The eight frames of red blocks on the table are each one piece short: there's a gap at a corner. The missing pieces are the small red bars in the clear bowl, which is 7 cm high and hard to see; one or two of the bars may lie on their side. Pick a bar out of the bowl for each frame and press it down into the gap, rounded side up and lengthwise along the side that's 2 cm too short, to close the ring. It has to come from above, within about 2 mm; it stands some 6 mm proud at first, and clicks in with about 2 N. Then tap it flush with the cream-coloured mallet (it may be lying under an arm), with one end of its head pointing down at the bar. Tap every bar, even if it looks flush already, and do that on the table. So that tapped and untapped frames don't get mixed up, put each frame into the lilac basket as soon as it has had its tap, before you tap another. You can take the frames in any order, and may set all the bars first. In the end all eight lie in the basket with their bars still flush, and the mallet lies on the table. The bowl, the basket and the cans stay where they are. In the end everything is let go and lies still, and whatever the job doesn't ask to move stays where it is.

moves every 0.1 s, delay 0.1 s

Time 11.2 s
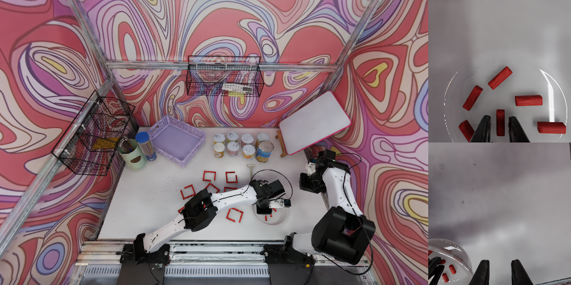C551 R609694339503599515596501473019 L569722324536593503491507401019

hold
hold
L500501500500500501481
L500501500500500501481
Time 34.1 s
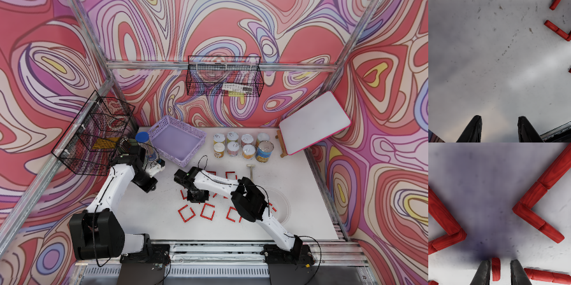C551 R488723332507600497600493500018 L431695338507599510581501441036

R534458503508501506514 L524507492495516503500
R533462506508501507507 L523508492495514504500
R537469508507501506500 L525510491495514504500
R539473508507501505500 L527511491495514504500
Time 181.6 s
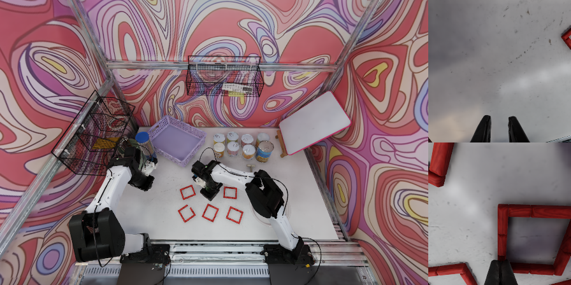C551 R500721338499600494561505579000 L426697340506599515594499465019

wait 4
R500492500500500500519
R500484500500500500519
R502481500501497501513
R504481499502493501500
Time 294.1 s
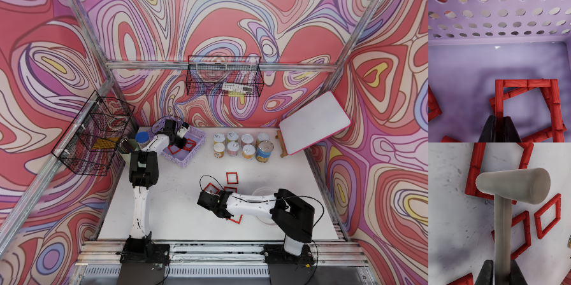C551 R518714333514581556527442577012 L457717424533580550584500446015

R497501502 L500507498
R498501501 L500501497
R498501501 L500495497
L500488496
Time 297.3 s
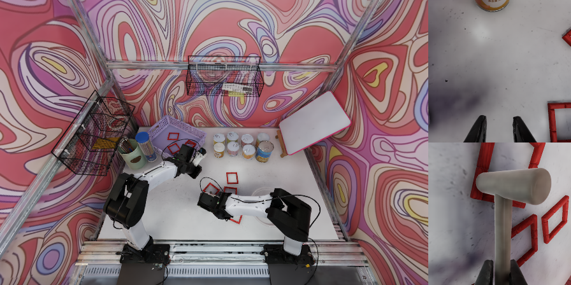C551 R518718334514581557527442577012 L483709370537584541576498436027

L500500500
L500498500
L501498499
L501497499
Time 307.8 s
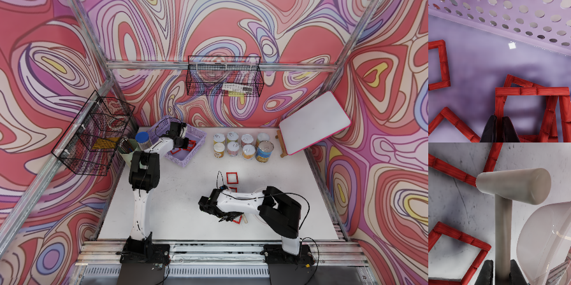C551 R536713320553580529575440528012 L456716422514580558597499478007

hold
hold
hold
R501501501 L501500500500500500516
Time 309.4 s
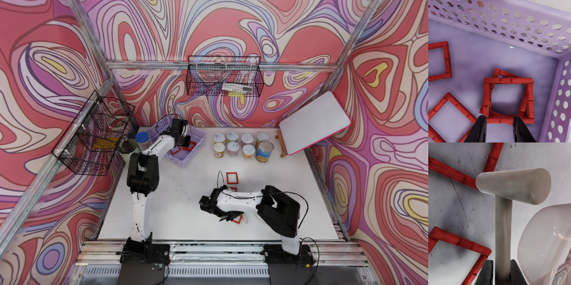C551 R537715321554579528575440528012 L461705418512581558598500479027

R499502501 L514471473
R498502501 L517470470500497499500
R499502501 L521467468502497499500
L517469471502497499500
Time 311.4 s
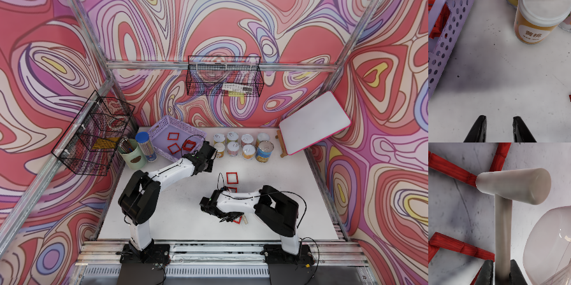C551 R537718321554580528575440528012 L491703375507583555599503484027

R497507495496500501490 L509497491505496497500
R497507495496501502490 L507497493505496497500
R497508495496501502490 L507497494505497497500
R500500500500500500490 L500500500500500500500
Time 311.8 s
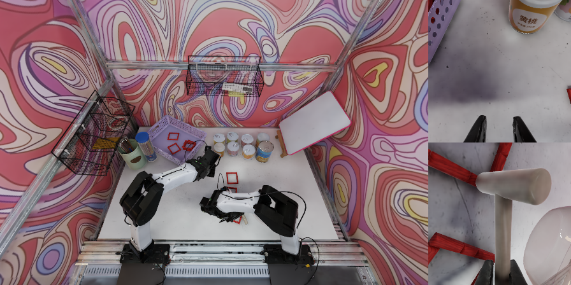C551 R537718321554580528574440528012 L494707372506582557599502485027

L500500500
L501498500
L502497500
L502496500
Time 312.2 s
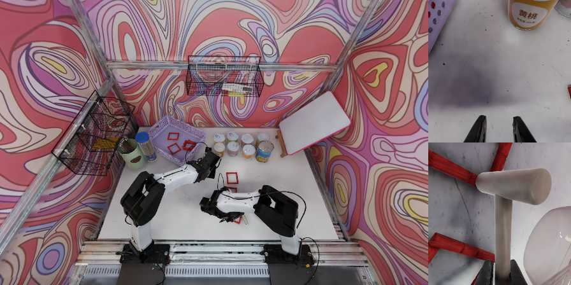C551 R537718321554579528574440528012 L494708371506582557599502486027

L502495500
L502495500
R500495500 L502495500
R500490500 L502495500
R497481500501499502490 L502495500
R493472501502497503490 L501496500
R493459507504496505490 L500498499
R494448513506496507490
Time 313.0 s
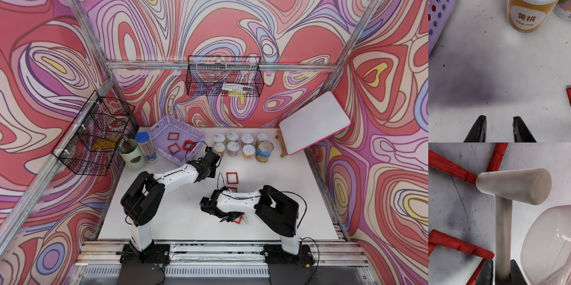C551 R537716321554580528574440529012 L494708371506582557599502486027

R497442516507495507490
R500455512506496504490 L500498500
R510460517505496502490 L500498500
R517463522505496501490 L500498500
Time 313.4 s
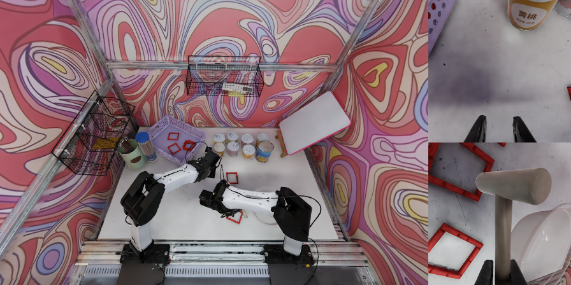C551 R535704324546582534577444530012 L494708371506582556599503485027

R521458528506496502490 L501498500
R515463523506496502490 L501498500
R515465525506497501490 L500498500
R517468529506498500490 L500498501
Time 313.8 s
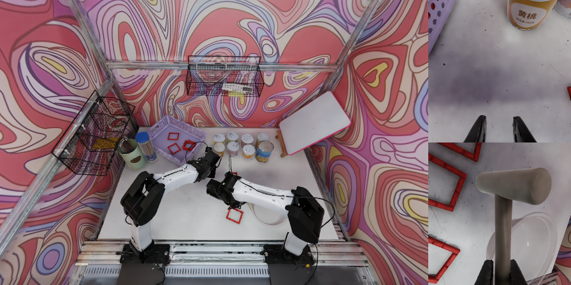C551 R541696330545581537577444529012 L494708371506583556599503485027

R522466535506500500490 L500498500
R517469528506500501490 L501498500
R516471529506500501490 L500498500
R517474531506500500490 L500498501
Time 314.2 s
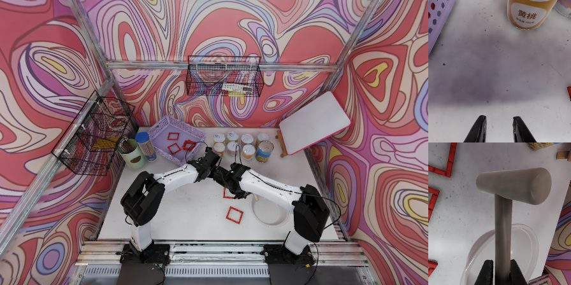C551 R547691339547580537577442527012 L494708371506583556599503485027

R521474537505502500490
R516477532506502500490 L500498500
R514484534505502499490 L501498500
R513492537503503498490
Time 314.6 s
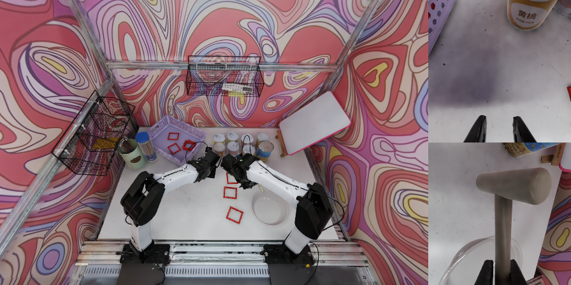C551 R554686347550579536578441523012 L494708371506583556599503485027

R515496544501505498490 L500498501
R513494536503504499490 L500498501
R511500533502504499490 L504499496
R511507531500504499490 L508501492
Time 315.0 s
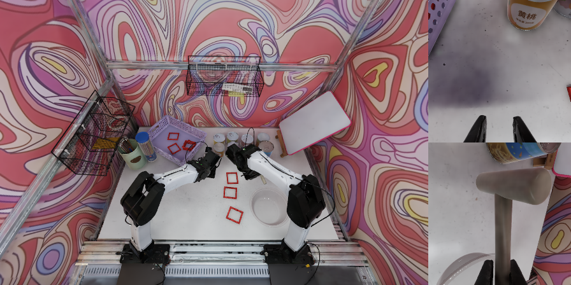C551 R559688357554579530577439520012 L494708371506582556599503485027

R512515537499506499490 L511502488
R510511529500506500490 L508503490
R506514522500505500490 L512506483501497500500
R501516518501503501490 L516509477501496500500
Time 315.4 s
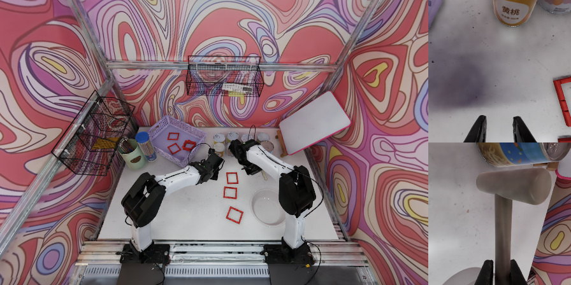C551 R564694365558578522576438518012 L499707368509582556599501483027

R500517516501503501490 L516510476501496501500
R498517513501503502490 L517514471501496501500
R499514511501503502490 L515516472501494501500
R498509510502502503490 L510518476501493502500
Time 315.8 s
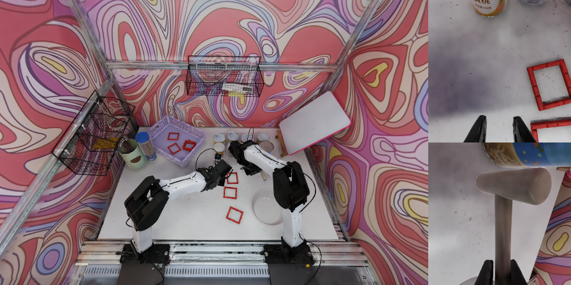C551 R565701367561577518575437519012 L508707360511581558598499482027

R496503509503502503490 L512520474501493502500
R496499508504502504490 L512524474501493503500
R497497507504502503490 L510527476501493504500
R497497507504502503490 L507530479500494505500
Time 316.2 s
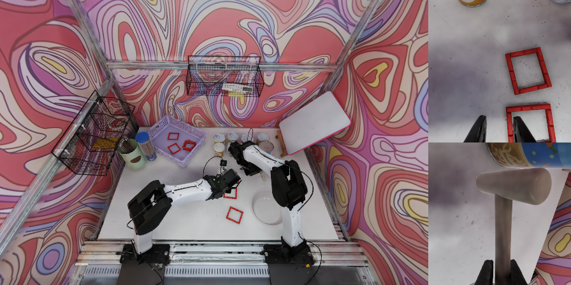C551 R565704368561578517575437520012 L515708352513579560599497484027

R497497507504502503490 L503528485500494505500
R497497507504502503490 L501525488500494505500
R497497506503502503490 L498521494500494505500
R498498504502501502490 L496522497500495505500
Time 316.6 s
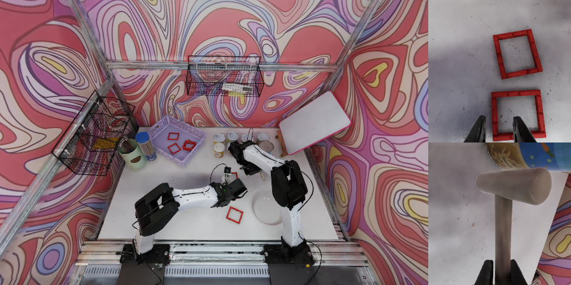C551 R564703369560578518576437518012 L519712346511579560599497486027

R499499502 L494523500500496505500
L492525501500497505500
L492526500500497505500
L492525500500498505500
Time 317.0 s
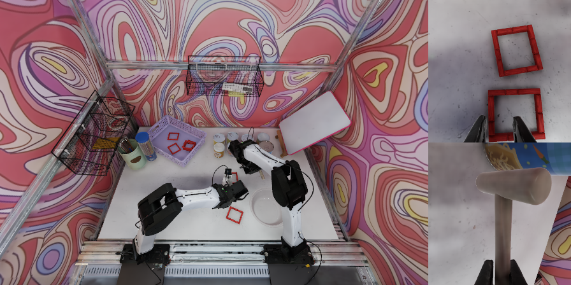C551 R564703370559579518577438517012 L520714346510579560599497487027

L491527500500498505500
L490529499500498506500
L490529499500498506500
L489526499500498506500
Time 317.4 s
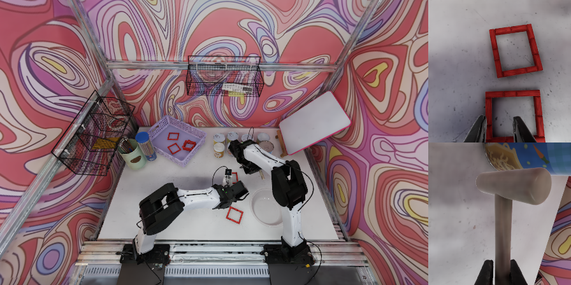C551 R564703370559579518577438517012 L521716346511579561599496487027

L489522498500498506500
L489521498500498506500
L490520498500498506500
L490520498500498506500
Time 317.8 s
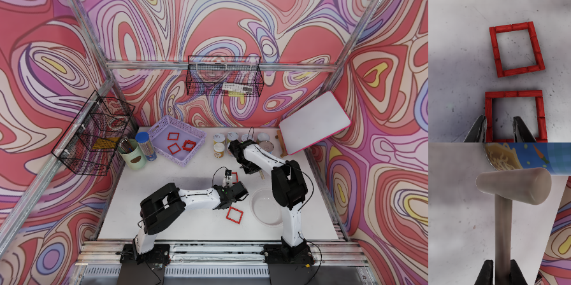C551 R564703370559579518577438517012 L521717346510579561599496488027

L490518498499498505500
L493511498499499503500
L498503500
hold
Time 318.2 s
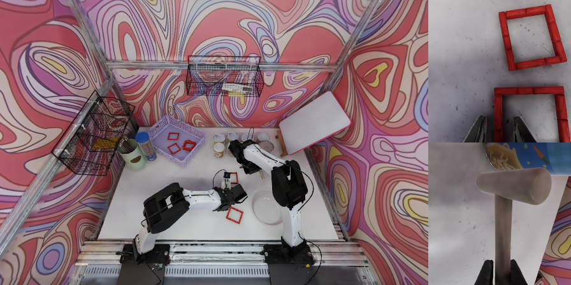C551 R564703370559579518577438517012 L518722345506580560599501489027

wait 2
L501502501
L501505501
L501505500
L500504500
L499502500500500501473
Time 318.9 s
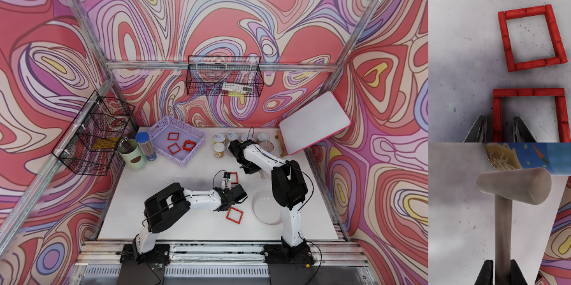C551 R564703370559579518577438517012 L518722346506579561599501489027

L499502500500500501473
L499502500500500501491
L499502499500500500494
L499501499500500500494
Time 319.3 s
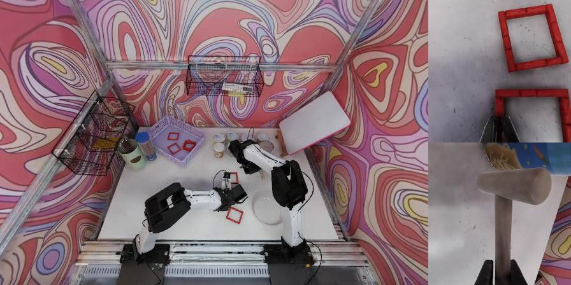C551 R564703370559579518577438517012 L518723346506579561599501489007

L499501499500500500494
hold
hold
L499492500
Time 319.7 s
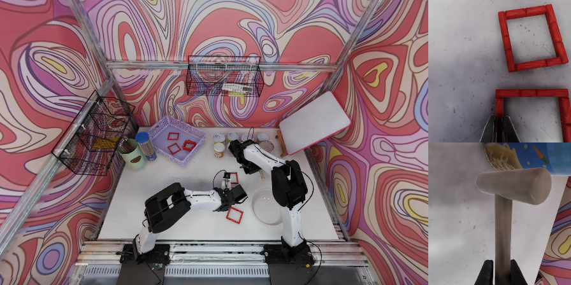C551 R564703370559579518577438517012 L518723346506579561599501489007

L498483500
L492471507
L487460514
L489457515
L486455522
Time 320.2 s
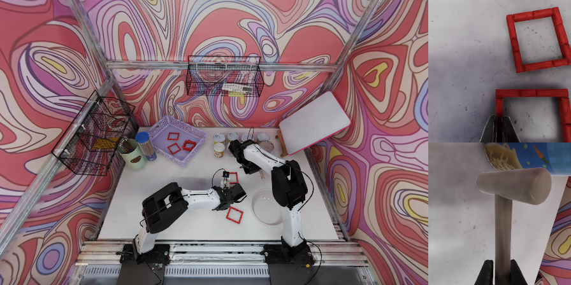C551 R564703370559579518577438517012 L515719347504579561599503490007

L484459524500502498494
L479461526499503498494
L487467520499503498494
L488467520500504497494
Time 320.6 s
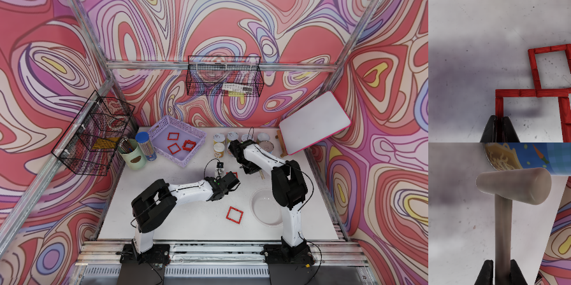C551 R564703370559579518577438517012 L508712355502579561600503493007

L487466522500504497494
L482464526500505497494
L486466523501503496494
L486466523502503496494
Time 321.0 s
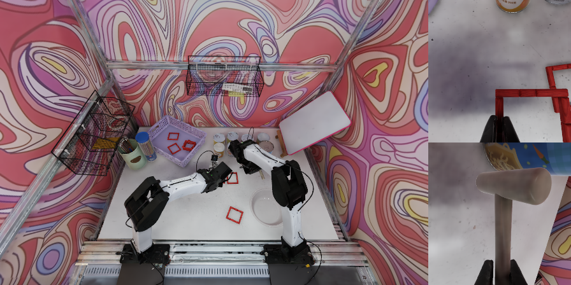C551 R564703370559579518577438517012 L499706363500580559600504494007

L486467523502502496494
L482465528503501496494
L486468524503501496494
L485467524504500496494
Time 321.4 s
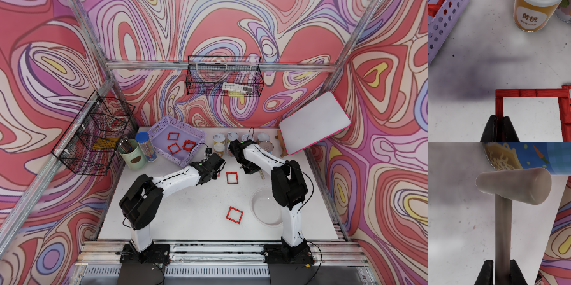C551 R564703370559579518577438517012 L493703369499580559600504496007

L485467525504500496494
L480465530504499496494
L484468525504499496494
L484471525504499496494
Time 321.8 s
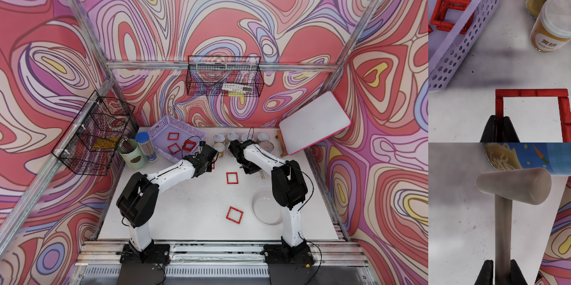C551 R564703370559579518577438517012 L486699377497579561600504500007

L483475525503500497494
L479474530504499497494
L483477525503499497494
L483482526502499498494
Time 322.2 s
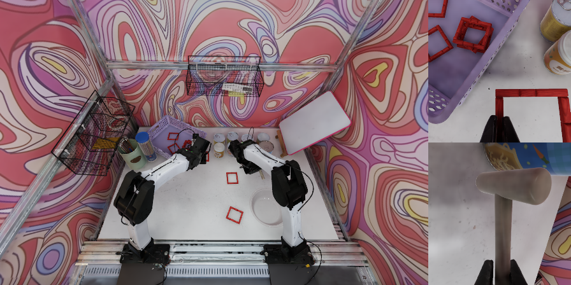C551 R564703370559579518577438517012 L479694384495577563600502505007

L483487527502500499494
L479487532502499499494
L482488525
R497496498 L482486527502500498494
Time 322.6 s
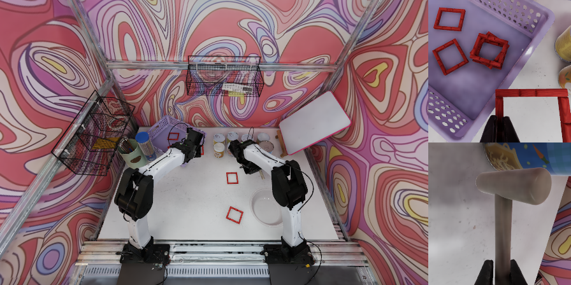C551 R564703370559579518577438517012 L471692392491577564599503510007

R495493497501499500490 L483486528503500498494
R492489495 L478486534503499498494
R494491495 L482488526502499498494
R486490491501499501490 L482489526502499498494
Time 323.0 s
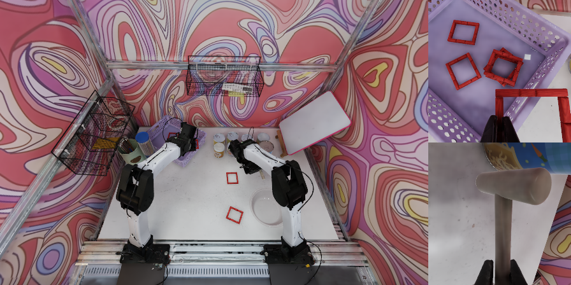C551 R564702369559579518577438517012 L463690400488576564599502515007

R478490487502498501490 L482489528503499499494
R471490483502498501490 L477489534503499499494
R477491486 L481491526503499499494
R479494485 L479493526503499499494
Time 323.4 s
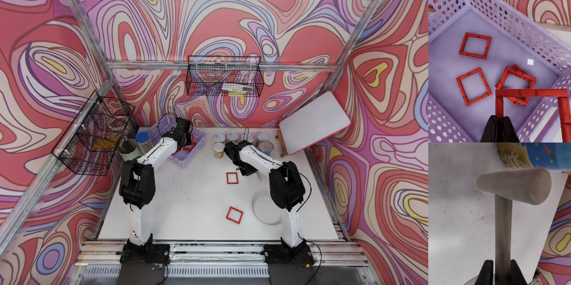C551 R558701366559578520575438521012 L456690409485575565598502520007

R479498483502501502490 L480494528503499499494
R475500480 L476493536504498498494
R479500484 L481493527503498498494
R480503484500500502490 L479496525503498499494
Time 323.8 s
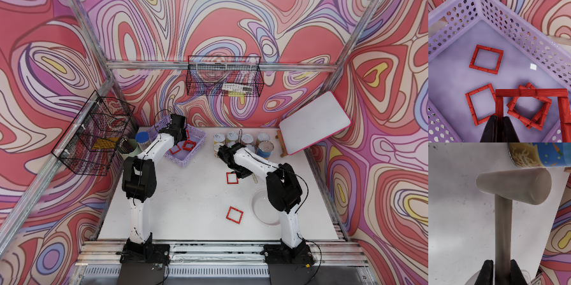C551 R552700362559578522575437521012 L448691417481573565597502525007

R481505484 L480499527503498499494
R478508483 L476501534504497499494
R483507485 L480500526503498499494
R485509487500500501490 L479505523503499499494
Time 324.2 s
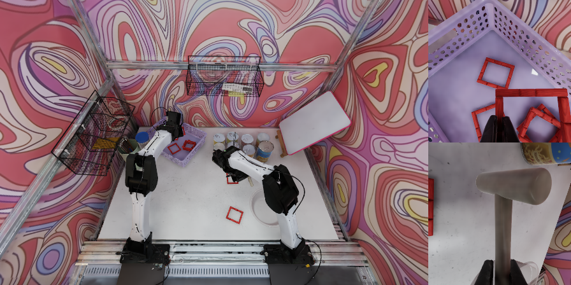C551 R546701359558578523575438521012 L441694425478572565595502530007

R488510489 L480507524503500499494
R488513488500500501490 L479509531504501499494
R490519489 L478517532504501499494
R493522491 L481520528504502499494
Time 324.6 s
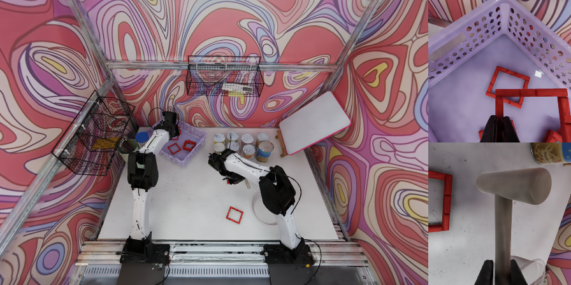C551 R543703357558578524575438522012 L434701431475573564594503534007

R496522494 L486518524504503499494
R497517495 L494506521505504499494
R497514496 L498500519507504498494
R497513496 L499497517507504498494
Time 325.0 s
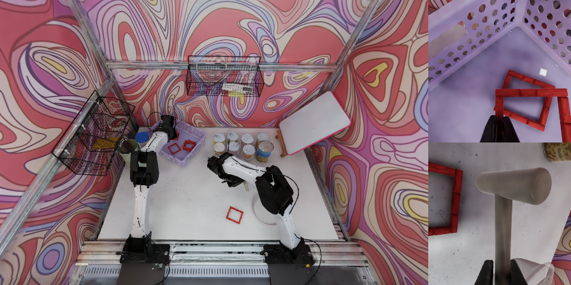C551 R542708356558578523575438523012 L429711434474574561594504535007

R497513495 L499499516507503498494
R498513494 L497505514505503499494
R498512494 L497508511504503499494
R498511494 L498507509503503499494
